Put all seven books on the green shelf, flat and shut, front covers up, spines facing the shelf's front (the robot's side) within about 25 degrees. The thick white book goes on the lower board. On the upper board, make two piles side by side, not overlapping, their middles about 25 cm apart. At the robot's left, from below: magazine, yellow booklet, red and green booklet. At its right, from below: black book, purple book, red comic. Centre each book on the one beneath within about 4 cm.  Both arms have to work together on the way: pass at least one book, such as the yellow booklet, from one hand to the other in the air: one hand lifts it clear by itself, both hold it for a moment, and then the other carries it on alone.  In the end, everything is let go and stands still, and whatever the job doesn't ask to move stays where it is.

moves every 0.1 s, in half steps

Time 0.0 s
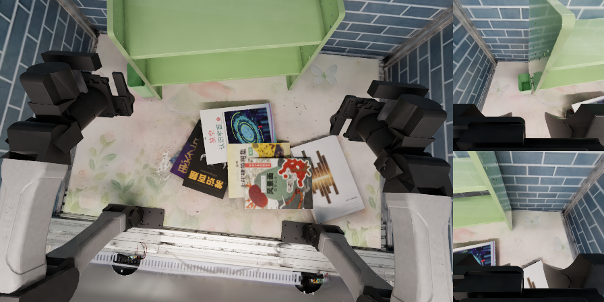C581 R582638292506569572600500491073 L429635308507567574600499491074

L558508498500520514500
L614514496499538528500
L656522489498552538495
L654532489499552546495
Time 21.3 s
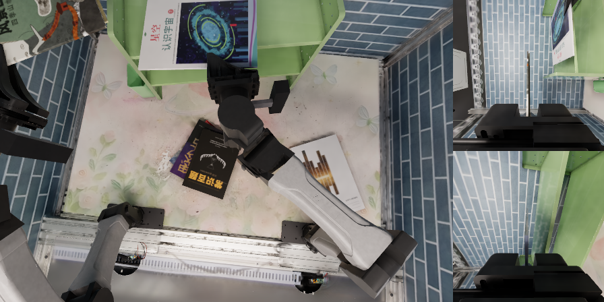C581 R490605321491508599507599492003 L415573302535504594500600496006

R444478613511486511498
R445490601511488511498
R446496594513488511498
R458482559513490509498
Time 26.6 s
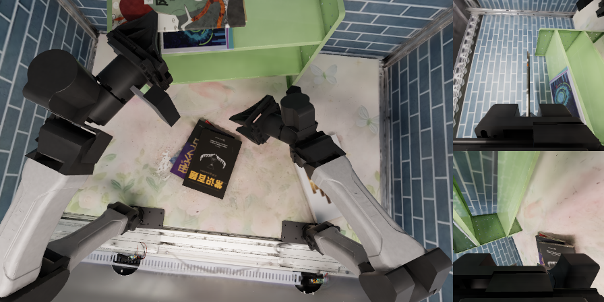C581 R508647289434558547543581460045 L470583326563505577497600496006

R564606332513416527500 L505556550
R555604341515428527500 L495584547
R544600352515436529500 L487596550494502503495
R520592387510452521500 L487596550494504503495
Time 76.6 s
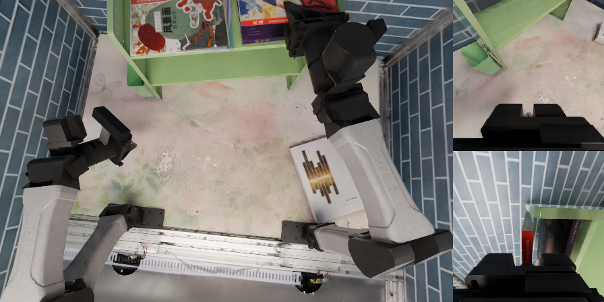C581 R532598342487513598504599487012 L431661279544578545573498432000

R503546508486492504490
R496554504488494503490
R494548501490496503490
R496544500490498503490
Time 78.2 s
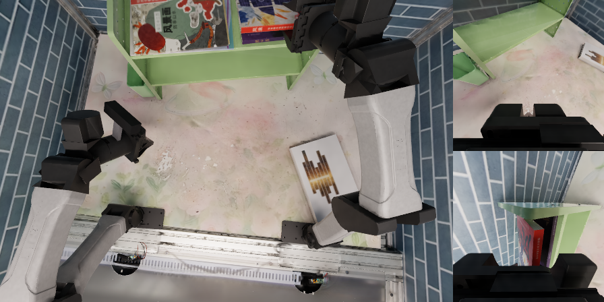C581 R532603340486555582506584445041 L449655281555570545575483436000

R508528441490500499505 L664470494455446441500
R509518437492500501505 L663486498450448445500
R516518406492502499500 L660518507447454456500
R517522377490502499500 L654540511446460466500
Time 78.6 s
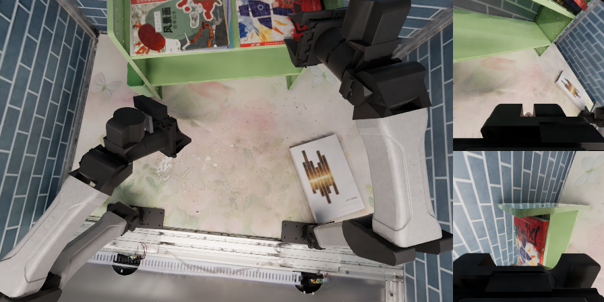C581 R534601330485554583505584446046 L478652282566561544575452453000

R529534358487498491500 L651548502449466473500
R537546357486492485500 L650548494453470477500
R570588390480480464494 L651540480459474476500
R600626419472468443494 L650540472459474478500
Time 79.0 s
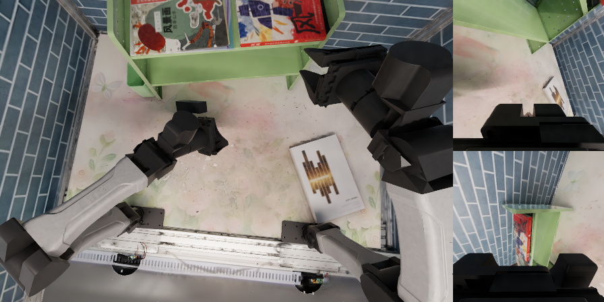C581 R539597310484551585509586450042 L502657281570560539571436469000

R621662449466458427492 L646542456460476480500
R622680458463446420500 L645544448460478480500
R617680449463436422492 L640544434460478480500
R616674437464430426500 L635546425460480482500
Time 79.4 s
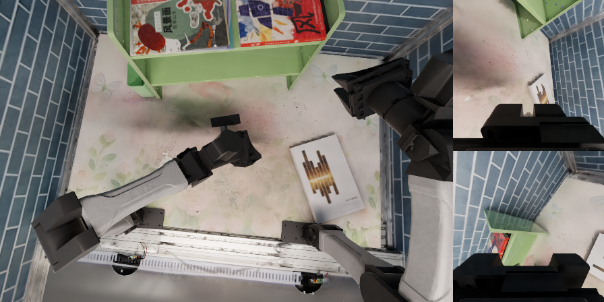C581 R565614305494564577550569448030 L531663270576556532562423487000

R614672423462426432492 L627548412460480484500
R613666411465424437500 L622548404460482484500
R608662402468422443491 L609556408462482486500
R603658394472420449500 L600564417464482488500
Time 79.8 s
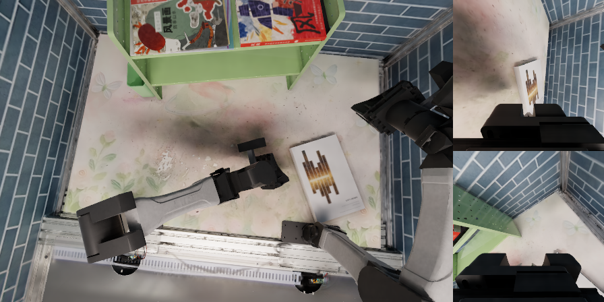C581 R587633296495574567582542460018 L552668252582552525553415503000

R595648389481418454491 L573580450473484493500
R588640386487416457500 L552590476480488498500
R578638385495414458493 L530596499488490503500
R568638384502412460500 L521596510493492507500
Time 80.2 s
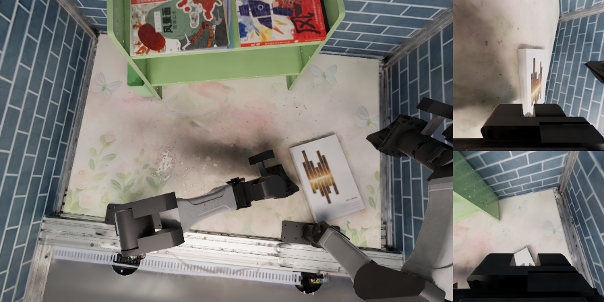C581 R607651280492578562597519489006 L562679247583551524549414513000

R548640390504416463500 L511570509497494506500
R533640400506420467500 L505546506497498506500
R504630427506436477496 L500526502
R482622446503452488500 L500520502
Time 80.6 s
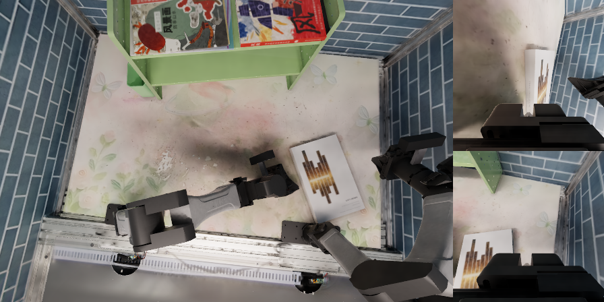C581 R618668269489577563598499519000 L563683247582552525550414514000

R462616462496468500500 L498526500
R448618463491480509500 L496528500
R450596463487490513500 L496526500
R449574459486494518500 L498518500
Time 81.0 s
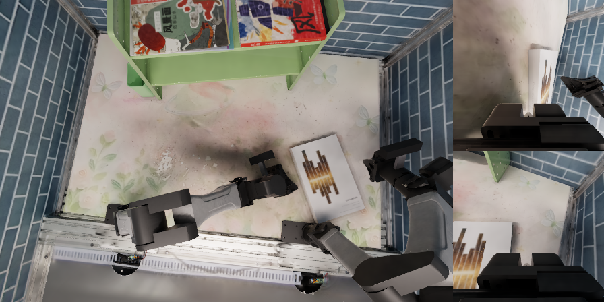C581 R618677268486575564596493528000 L563685247581553525551415515000

R456554465486496516500 L498508500
R458550466488496515500
R458550464486498516500
R458550464486498516500
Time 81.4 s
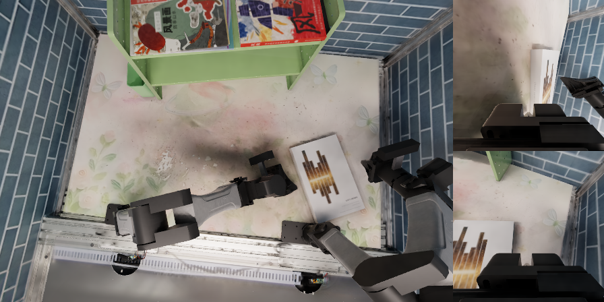C581 R616679267485576563595495529000 L563686247581553525551416515000

R464544470488498515500
R476530479491498511500
R484516486495498507500
R491506493
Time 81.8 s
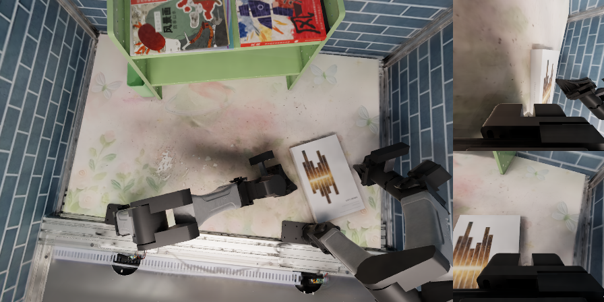C581 R613684264480578560595501531000 L563686247581553525551416515000

R496502496
hold
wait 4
R491504495 L510502503
R483508492500502502500 L521502508
